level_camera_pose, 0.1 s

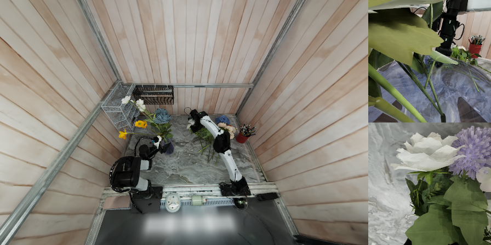R 106 818 580, -10 99 12, 83 1 55, 24. L -131 728 425, 74 1 68, 68 -1 -74, 70. Camera 897, 0 77 64, 100 -1 0
R526704395490599512583501555024 L467682356574501568568499426070

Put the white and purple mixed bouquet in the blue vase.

R526710395492599510583501556026 L467682356574501568568499426029
